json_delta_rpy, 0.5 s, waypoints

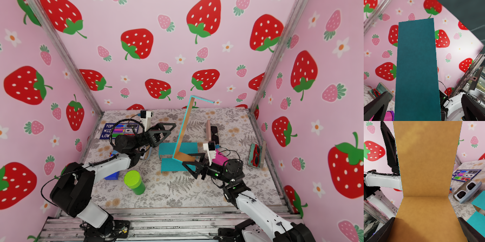R 238 -56 272, 31 95 7, 76 -20 -61, 80. L 318 23 378, 16 -91 39, -81 10 57, 96. Camera -77 -64 900, 64 6 -76, 7 -100 -2

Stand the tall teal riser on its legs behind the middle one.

{"right": {"position": {"x": 0.6, "y": 28.5, "z": 20.4}, "rotation": {"roll": 7.6, "pitch": -6.8, "yaw": 1.3}, "grip": 0.39}, "left": {"position": {"x": -2.7, "y": 4.3, "z": 9.8}, "rotation": {"roll": -2.4, "pitch": -1.3, "yaw": 1.8}, "grip": 1.00}}
